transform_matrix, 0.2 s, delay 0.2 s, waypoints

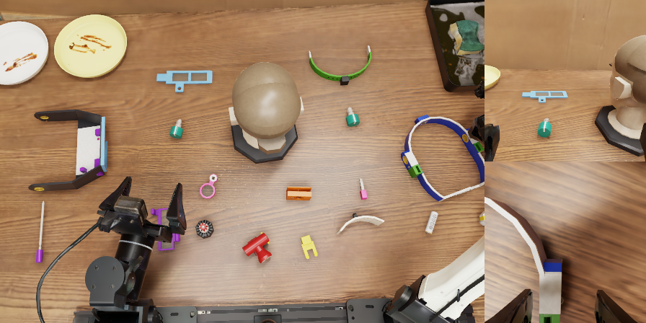R 377 -480 55, 28 7 -96, 34 -94 3, 42. L 236 207 188, 98 -21 -5, -21 -97 10, 94. Camera 36 34 888, 33 1 -94, -3 -100 -3
right matrix: 0.899 0.339 0.276 0.377 0.334 -0.940 0.067 -0.480 0.283 0.032 -0.959 0.055; gripper: 0.042
left matrix: 0.070 -0.208 0.976 0.236 0.091 -0.973 -0.214 0.207 0.993 0.104 -0.049 0.188; gripper: 0.094

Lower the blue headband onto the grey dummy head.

right matrix: 0.909 0.335 0.250 0.373 0.324 -0.942 0.083 -0.473 0.263 0.006 -0.965 0.028; gripper: 0.040
